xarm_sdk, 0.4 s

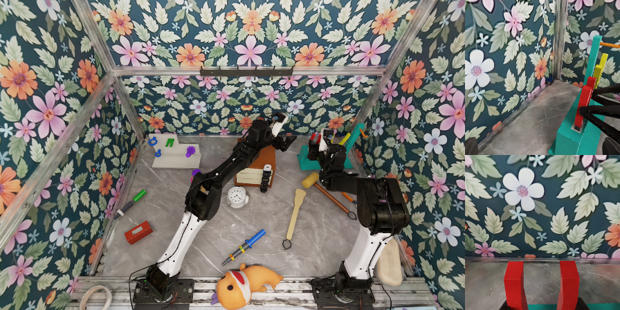R 551 -303 167, 98 4 -18, 4 -100 -1, 43. L 559 -161 228, 55 -82 -13, -83 -56 -1, 93. Camera -119 66 889, 64 1 -77, 0 -100 -1
right.set_servo_cartesian([551.3, -303.3, 166.6, -175.9, -79.8, -1.8])
right.set_gripper_position(390)
left.set_servo_cartesian([559.4, -160.7, 228.2, -176.4, -82.7, -59.8])
left.set_gripper_position(850)

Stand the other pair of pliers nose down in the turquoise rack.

right.set_servo_cartesian([551.1, -303.3, 166.1, -175.9, -79.9, -1.7])
right.set_gripper_position(22)
